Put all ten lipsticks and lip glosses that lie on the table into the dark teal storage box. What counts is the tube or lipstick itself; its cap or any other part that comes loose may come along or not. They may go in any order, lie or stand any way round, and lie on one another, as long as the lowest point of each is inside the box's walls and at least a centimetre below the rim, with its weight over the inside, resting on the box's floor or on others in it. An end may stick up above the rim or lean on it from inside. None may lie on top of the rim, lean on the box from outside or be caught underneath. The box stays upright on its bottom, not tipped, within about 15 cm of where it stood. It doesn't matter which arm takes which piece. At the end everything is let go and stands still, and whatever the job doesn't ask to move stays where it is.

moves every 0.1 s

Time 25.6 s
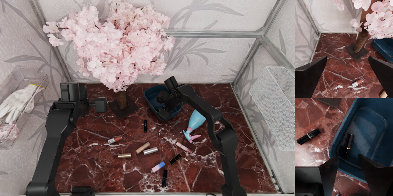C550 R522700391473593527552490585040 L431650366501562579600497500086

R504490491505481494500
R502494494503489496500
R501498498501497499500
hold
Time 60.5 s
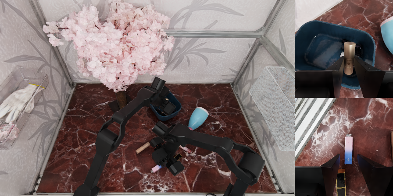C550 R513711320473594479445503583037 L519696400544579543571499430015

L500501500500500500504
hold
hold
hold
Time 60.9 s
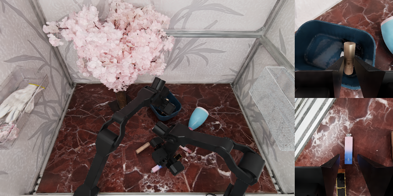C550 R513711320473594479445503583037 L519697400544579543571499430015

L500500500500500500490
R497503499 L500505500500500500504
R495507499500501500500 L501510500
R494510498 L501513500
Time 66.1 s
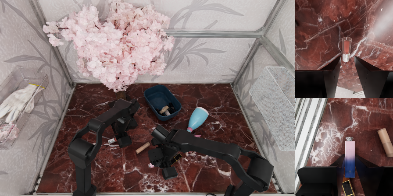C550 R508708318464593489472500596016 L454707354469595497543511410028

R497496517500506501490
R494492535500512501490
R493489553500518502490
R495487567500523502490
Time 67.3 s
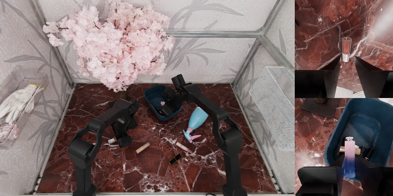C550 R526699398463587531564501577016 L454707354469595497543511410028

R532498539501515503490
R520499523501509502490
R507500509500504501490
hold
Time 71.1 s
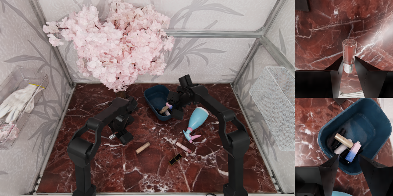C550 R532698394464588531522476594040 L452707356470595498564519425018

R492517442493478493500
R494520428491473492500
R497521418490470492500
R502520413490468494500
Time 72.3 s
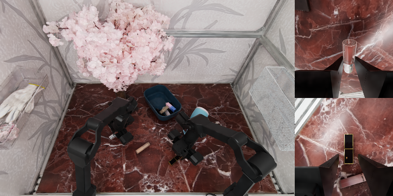C550 R535711330473593477441503581040 L452707356470595498564519426018

hold
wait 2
L505499504502500499500
L518498517507498496500
L538494534513496491500
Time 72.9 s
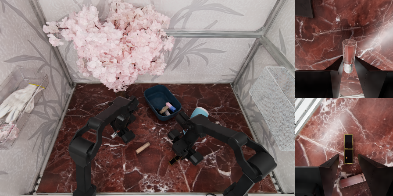C550 R535711330473593476441504581040 L456706360473596503566521428018

L556490547518494486500
L572485553521493482490
L582481553521492479504
L589475549520492476500
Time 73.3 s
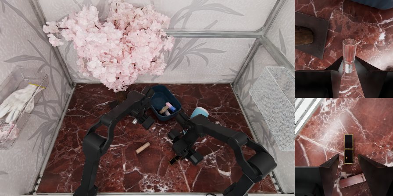C550 R535711330473593476441504581040 L485701380496596528578521441018

L589471541518493474500
L585470530515495474500
L573472520511497477490
L557476513508498482490
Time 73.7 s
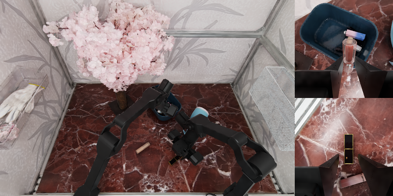C550 R535711329473593476441504581040 L517692391523586546586504450018

L534484507505499488504
L514493503502500495500
L502499501
hold
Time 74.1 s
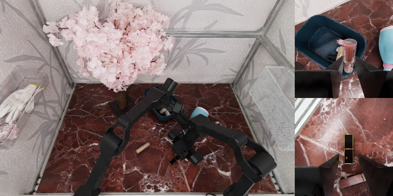C550 R535711329473593476441504581040 L523690393529583549587499450018

hold
L501499500501500500490
hold
L501499500500500500504
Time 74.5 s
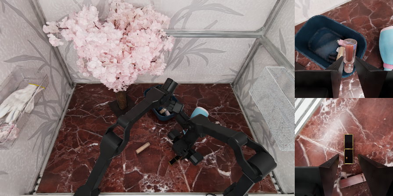C550 R535711329473593476441504581040 L523690393529582549587500450018

hold
hold
hold
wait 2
R498504499 L501506501
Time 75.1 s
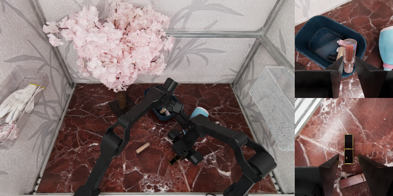C550 R535711329473593476441504581040 L523690393529582549587500450018

R494508497 L502510503
R494510497 L502514504
R494511497500501500500 L502513504
R496512497 L502513504
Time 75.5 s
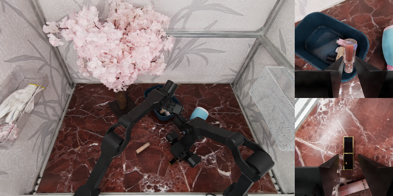C550 R533715328473594477442503581040 L524695394528582549587500450018

R496512497 L502513504
R496511498 L503513504
R496511497 L503512504
R498507498500500500471 L503513504
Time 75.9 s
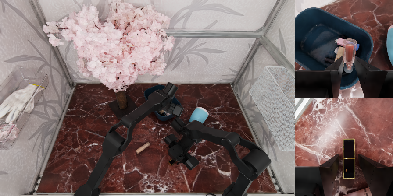C550 R531719327473594477442503581034 L524700396528582549587500450018

R500503500500500500471 L503513504
R501500501500500500484 L503513503
R501500500500500500493 L502512504
R500500500500500500493 L502508502
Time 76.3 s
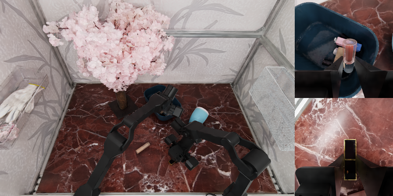C550 R531720327473593477442503581019 L525705397528582549587500450018

R500496500500500500493 L500502501500500500514
R500492500 L500499500500500500513
R500490501 L501498500500500500508
R501489501 L500493498
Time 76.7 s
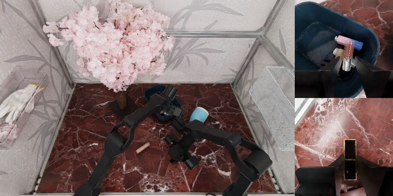C550 R532717327473593477442504581019 L525705397528582549587500451030

R502487500 L498488498
R502485501501508501490 L497486496500500500508
R503485501501516502490 L497485495501500500508
R506487501500521503490 L496486494
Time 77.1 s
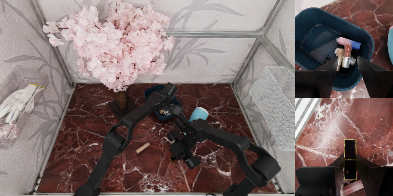C550 R533711327469593482454502589019 L524699396528582549587500450039

R507487500500521503490 L496488493
R505492500500512502490 L497493496
R501497500500504501490 L499497498
hold
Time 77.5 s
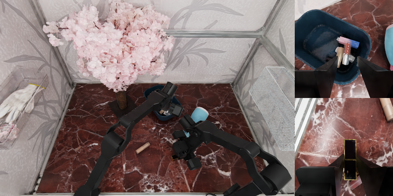C550 R534709327465593487467501594019 L523697394528582549587500450039

hold
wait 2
L498500498499501500500
L492505490497503502500
L484509478494507505500
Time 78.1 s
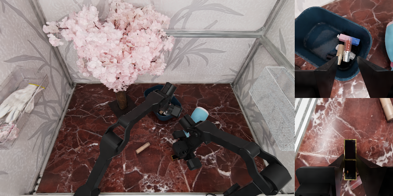C550 R534709327465593487467501594019 L521698392528584547586500448039

L476514467491509508500
L468516458488511509500
L463517450486513509500
L460518443485514508500
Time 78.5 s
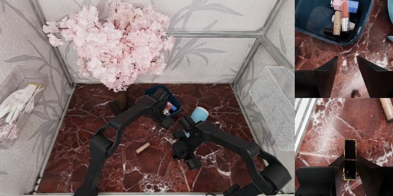C550 R534709327465593487467501594019 L508703374523593527576500435039

L459518439486514507500
L459517439486513506500
L462515442486511505500
L467513449488509504500
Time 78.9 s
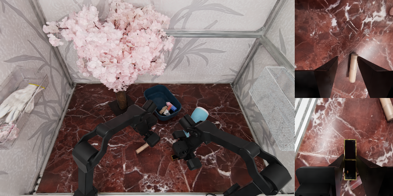C550 R534709327465593487467501594019 L492709351519598505565492424039

L475510460491507502500
L486506475495505501500
L495501490
L499500498
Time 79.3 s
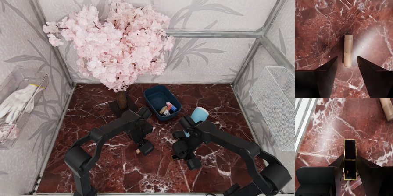C550 R534709327465593487467501594019 L487711342517598498561488422039

hold
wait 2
R498498507501502500490
R494495526501510501490
R489489552502520502490
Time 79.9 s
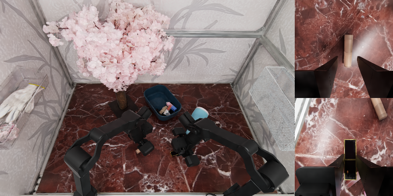C550 R533707334463592491476499597019 L487711342517598498561488422039

R488485573503529504490
R490483587503534506490
R496483593503536507490
R502483591503535508490
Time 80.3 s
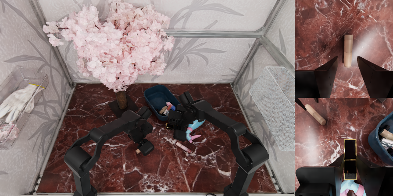C550 R530702368457589515522495597019 L487711342517598498561488422039

R506486580503531509490
R508490563502525508490
R507494539501515505490
R503498516500506502490
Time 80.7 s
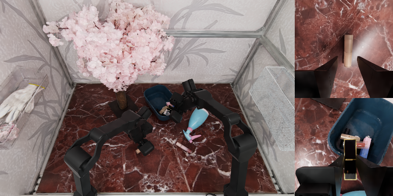C550 R533699389457585530551495586019 L487711342517598498561488422039

R501500503
hold
hold
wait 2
R496499506500503501490
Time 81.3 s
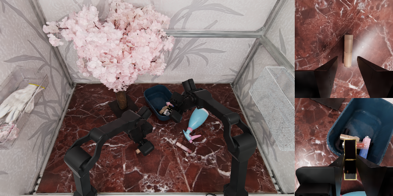C550 R533699389457585530551496586019 L487711342517598498561488422039

R483497522501508503490
R470494539501514506490
R462494545501518508490
R463495540501517509490
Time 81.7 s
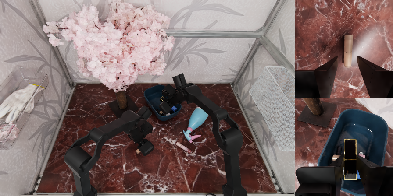C550 R521698403457581540567499574019 L487711342517598498561488422039

R474497527501512507490
R489500511501505503490
R499500503
hold
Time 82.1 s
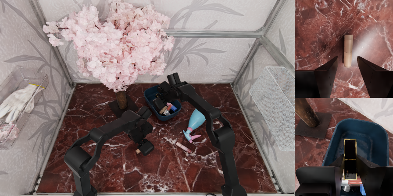C550 R516698408457579544573501569019 L487711342517598498561488422039

hold
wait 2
R498505501 L503505499
R497509503 L505509499
R496513503 L504514498
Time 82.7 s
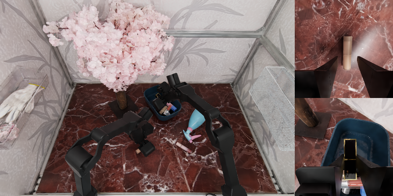C550 R515700409457579544572501569019 L488713342517598498560488421039

R496513503 L502515498
R497512504 L502514499
R497512504 L502514499
R496512504 L501509500500500500470
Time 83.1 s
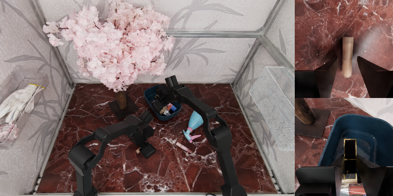C550 R514705410457579544572501569019 L489718342517598498560488421032

R496512504 L501503501500500500470
R496512504 L501500500500500500485
R496512503 L500500500500500500494
R496512503 L499495499499500500494
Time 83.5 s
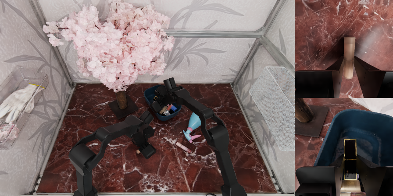C550 R512710411457579544572501569019 L489718342517598498560487421016

R496511504 L500488500499500500494
R498506503500501500514 L501484501
R499502501500500500512 L500485501
R501494499500500500510 L499486501499491500490
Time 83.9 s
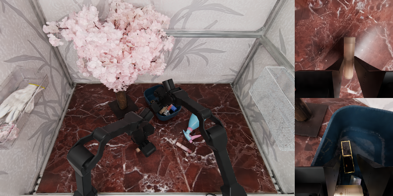C550 R512712412457579544573501569032 L489713342517598497562487422016

R501488497 L499485502498484500490
R502486496 L499485503498487500504
R502486495 L498485504499495501500
R503487494 L498486504
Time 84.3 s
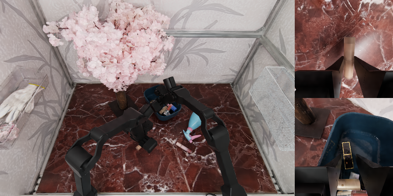C550 R512707410457579544573501569029 L488707343517598498572486432016

R503488492 L498486504500500500490
R504490491 L498486504
R504490491 L498485504500500500504
R505490491 L499485503
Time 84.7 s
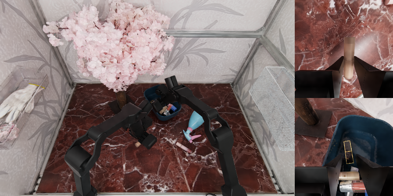C550 R514702407457579544573501569029 L487702345517599497572486432016

R504489491 L498486503
R504490490 L498486504
R504490490 L498486504500500500490
R505490491 L499486503
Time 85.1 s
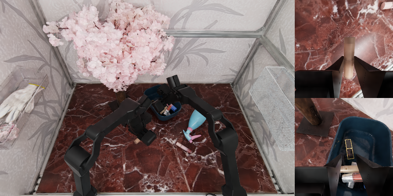C550 R515698404457579544573501569029 L487696346517599498572486432016

R505490491 L498486503500500500504
R504493493 L499491502
R502496496 L500497500
R501498497
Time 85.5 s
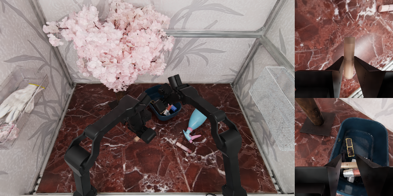C550 R517695401457579544573501569029 L486693347517599498572486432016

R501497497 L500501500500501500490
R501497497
R502497497 L500500500500500500504
R502498498
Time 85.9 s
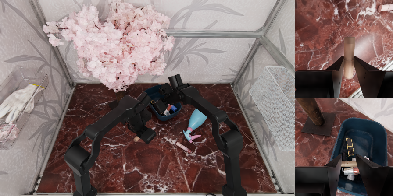C550 R517693400457579544573501569029 L486693347517599498572486432016

hold
L500500500500500500490
hold
L500500500500500500504
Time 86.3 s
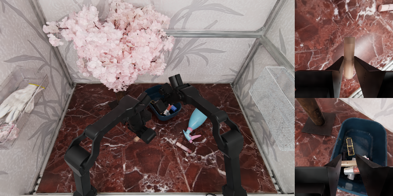C550 R517693400457579544573501569029 L486693347517599498572486432016

R501504493498500499500
R506512476494500494500
R513523454490499487500
R522530434487498481500 L500500500500500500490
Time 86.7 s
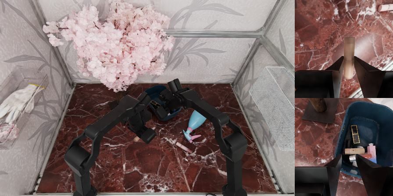C550 R521698387466587536572499569029 L486693347517599498572486432016

R531533420485496477500
R540533413484495475500 L500500500500500500504
R545527414485494475500
R546522423487494477500
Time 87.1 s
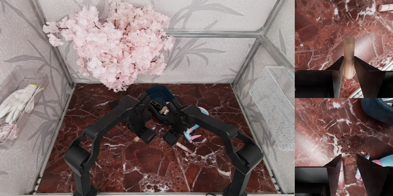C550 R537708353496599515565492576029 L486693347517599498572486432016

R539515441491494482500
R526508464494496489500 L500500500500500500490
R511502486498498495500
R502500497 L500500500500500500504
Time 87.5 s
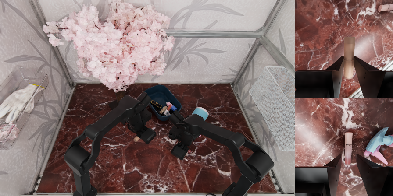C550 R545710341509599508559488580029 L486693347517599498572486432016

hold
hold
hold
L500500500500500500490
